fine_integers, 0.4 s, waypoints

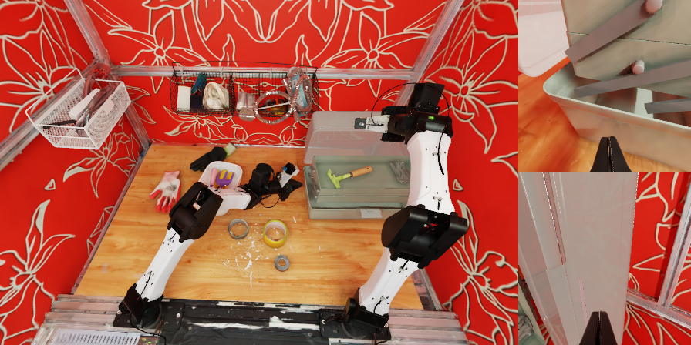R 517 -408 339, 83 1 -56, 56 0 83, 0. L 454 -170 77, 31 -92 -23, -95 -32 2, 0. Camera -98 -34 794, 65 3 -76, 4 -100 -1
51667,-40819,33946,16339,16374,8701,0,45357,-16965,7745,16446,-11607,12824,0

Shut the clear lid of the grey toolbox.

52250,-40396,31946,16389,16427,8625,0,43590,-17836,7745,16428,-11592,12840,0
